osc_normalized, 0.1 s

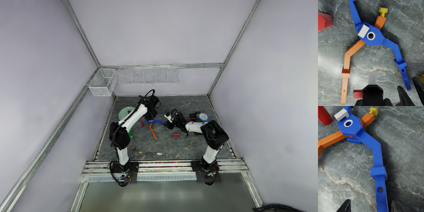R 344 -23 53, 36 71 -60, 77 -59 -23, 40. L 338 101 165, 17 -6 -98, 59 -80 15, 19. Camera -108 38 889, 62 0 -78, -2 -100 -1

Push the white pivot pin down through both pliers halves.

[-0.006, -0.004, -0.004, -0.015, -0.050, 0.023, 0.11, 0.056, 0.000, 0.001, -0.013, 0.030, 0.109, 1.00]
